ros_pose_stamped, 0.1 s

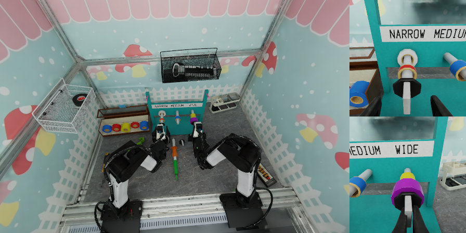R 395 -116 147, 100 -3 -1, -3 -100 -3, 7. L 399 93 144, 100 -2 -1, -2 -100 -1, 62. Camera -96 34 852, 64 -3 -77, -7 -100 -1
right_pose: {position: {x: 0.3952, y: -0.1161, z: 0.1468}, orientation: {x: -0.711, y: 0.024, z: -0.703, w: 0.000}}
right_gripper: {position: 0.0073}
left_pose: {position: {x: 0.3986, y: 0.0927, z: 0.1444}, orientation: {x: 0.709, y: -0.012, z: 0.705, w: 0.005}}
left_gripper: {position: 0.0616}

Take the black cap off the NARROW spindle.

right_pose: {position: {x: 0.3952, y: -0.1153, z: 0.1509}, orientation: {x: -0.692, y: 0.152, z: -0.692, w: 0.139}}
right_gripper: {position: 0.0000}
left_pose: {position: {x: 0.4015, y: 0.0923, z: 0.1464}, orientation: {x: 0.707, y: -0.011, z: 0.707, w: 0.007}}
left_gripper: {position: 0.0621}
